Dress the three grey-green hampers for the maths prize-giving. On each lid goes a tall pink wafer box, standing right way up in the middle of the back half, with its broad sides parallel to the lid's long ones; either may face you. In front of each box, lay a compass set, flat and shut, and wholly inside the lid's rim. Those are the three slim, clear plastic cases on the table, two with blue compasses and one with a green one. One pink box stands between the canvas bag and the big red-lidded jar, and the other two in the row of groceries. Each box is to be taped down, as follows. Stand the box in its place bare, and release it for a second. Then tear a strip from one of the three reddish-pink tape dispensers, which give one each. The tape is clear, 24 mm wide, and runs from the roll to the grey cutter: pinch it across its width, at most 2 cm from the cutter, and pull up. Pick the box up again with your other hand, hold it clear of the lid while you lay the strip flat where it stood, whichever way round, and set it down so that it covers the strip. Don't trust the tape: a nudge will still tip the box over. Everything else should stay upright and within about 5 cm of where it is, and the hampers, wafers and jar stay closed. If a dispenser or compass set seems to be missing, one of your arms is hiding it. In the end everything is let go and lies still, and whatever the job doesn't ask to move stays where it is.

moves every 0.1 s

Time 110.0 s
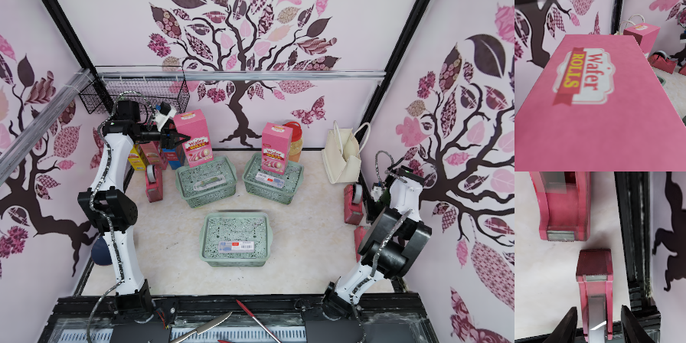C550 R609693348504600500598496482041 L435642413583536542545500411061

R494503491493499505500
R494503491493499505500
R494504491493499505500
R494504491493499505500
R495503492494499504500
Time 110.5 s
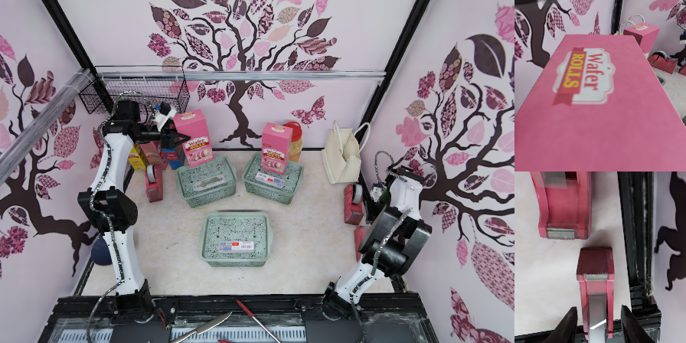C550 R608693348502600498598498482041 L435642413583536542545500411061

R495501493495500503500
R497499495497500502500
R498499498
hold
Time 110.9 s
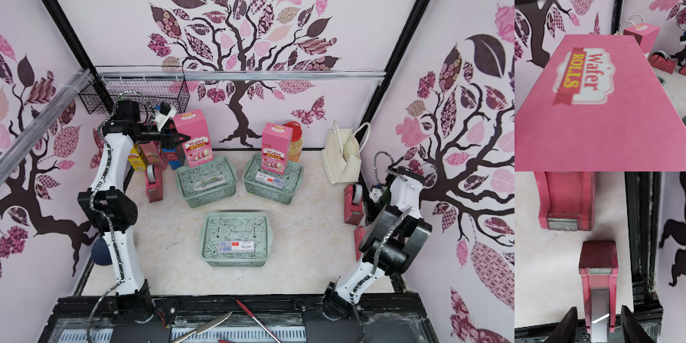C550 R607693346499600493598500483041 L435642413583536542545500411061

hold
hold
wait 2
L500505501502501500490
L501510502504503500490
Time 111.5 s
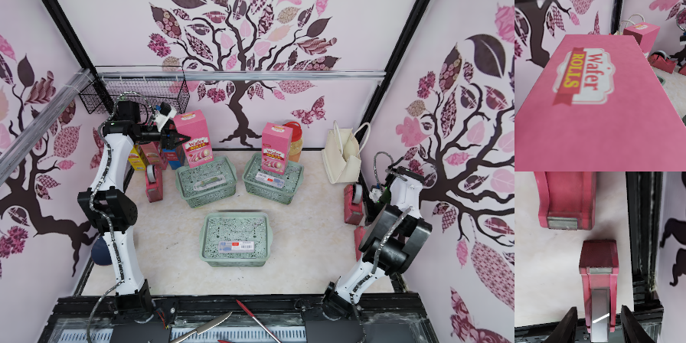C550 R607693346499600493598500483041 L435644413584536542545499411061

L501518502504504500490
L501521503506505500490
L501522502506505501490
L502521501506505501490
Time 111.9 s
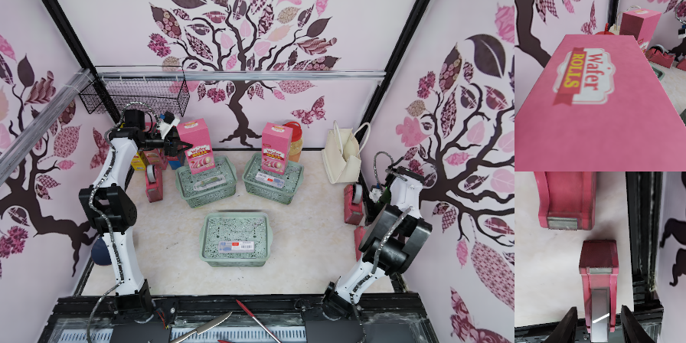C550 R607693346499600493598500483041 L435653413585537538542498409061

L502516501506505500490
L502515501505504500490
L501511501504503500490
L501511501502503500490
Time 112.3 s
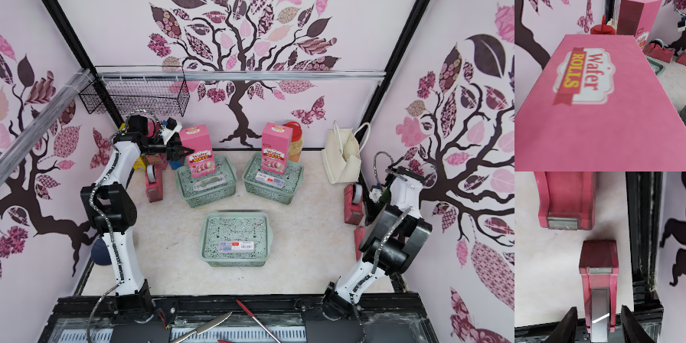C550 R607693346499600493598500483041 L436659413586537536540498408061

L501505501503502499490
L501503501502502499490
L501503501
L500502501
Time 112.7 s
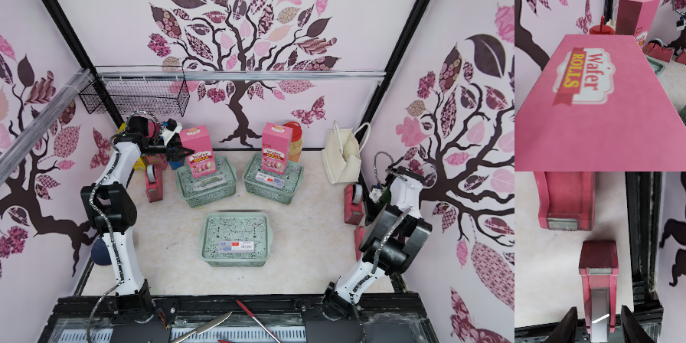C550 R607693346499600493598500483041 L436660413586536536539499408061

L501502501
L501502501
L501502501501501500531
L500502501501501500531
L500502501500500500526
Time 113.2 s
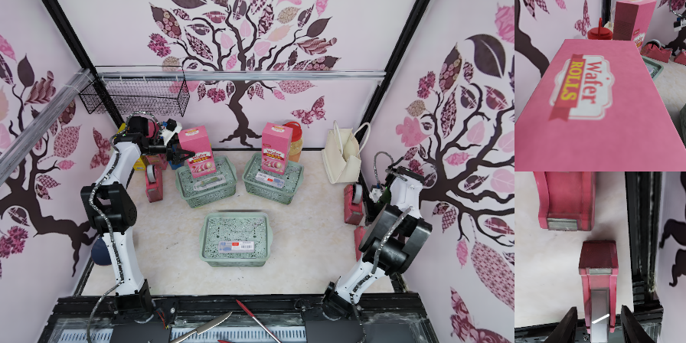C550 R607693346499600493598500483041 L436659412587535535537500407091

L499504502
L499505503
L498505502
L498505502
L489503491497500500500
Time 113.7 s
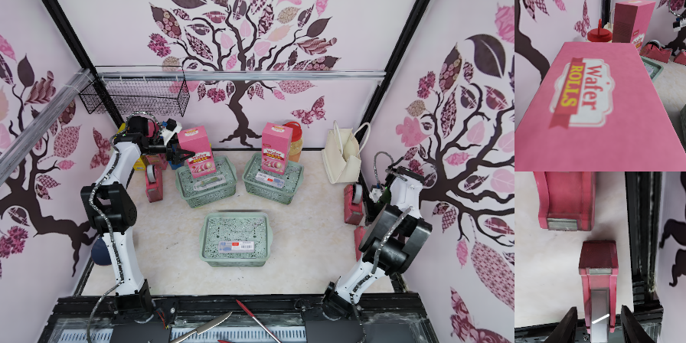C550 R607693346499600493598500483041 L436659412587534535537501407091

L481500481495502500500
L468494479496501500500
L460486482499500500500
L463490486499499499500
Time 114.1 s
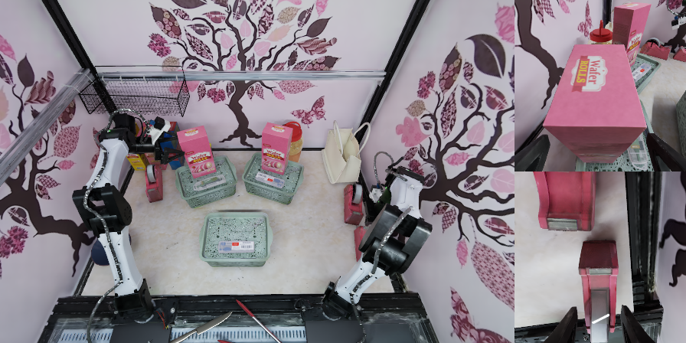C550 R607693346499600493598500483041 L426653409586535538539505408091

L465502496497494499500
L465509504496488499500
L469509509497487500500
L465503512499481501500
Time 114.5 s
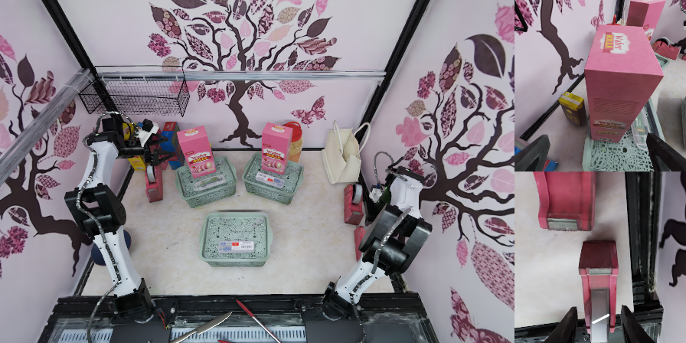C550 R607693346499600493598500483041 L416657410582536544547501412091

L462494514502476503500
L460495513501472503487
L457496517502470503487
L456501519502468502493
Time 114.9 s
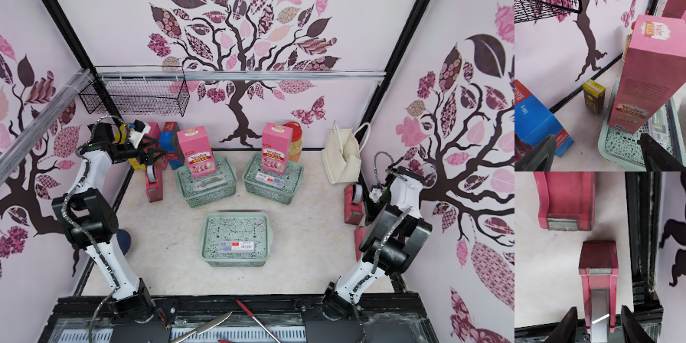C550 R607693346499600493598500483041 L406658411569538562566501425079

L456506518501467501500
L457507517502466501500
L456503517503466501500
L456501516505466501500
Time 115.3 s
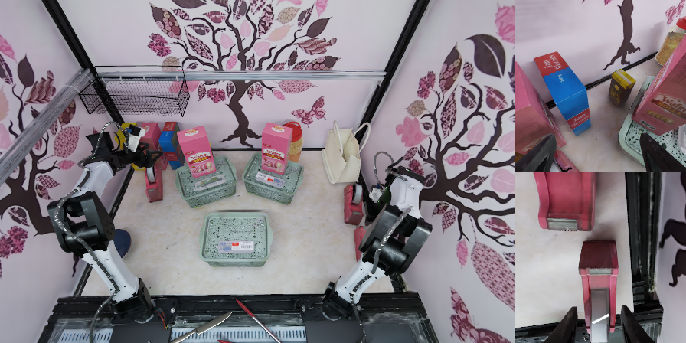C550 R607693346499600493598500483041 L396665415549541577585498447079

L455500515505466502500
L456501513506465501500
L456501512506465501500
L459502512506466501500
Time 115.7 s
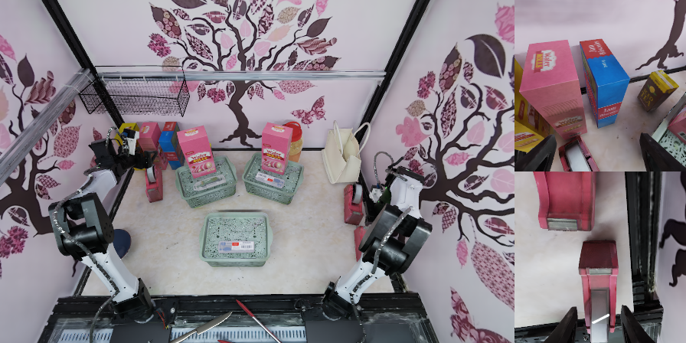C550 R607693346499600493598500483041 L386671417524541588597499474079

L460501513506467501500
L469503516506472501500
L477508517505478501500
L482515517503483500500
